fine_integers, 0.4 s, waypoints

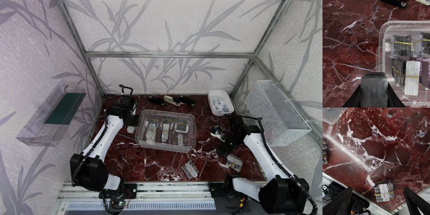R 201 -293 121, 12 8 -99, 67 -74 3, 92. L 337 236 186, 43 -6 -90, -13 -99 0, 37. Camera -120 76 883, 63 -1 -77, -1 -100 1
20073,-29283,12060,-28964,-11258,-2242,9248,33722,23598,18636,30290,-2045,6921,3687

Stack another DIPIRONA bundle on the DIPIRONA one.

15301,-37286,7445,-27365,-14606,-1284,9258,33751,23579,18644,30283,-2043,6936,2344
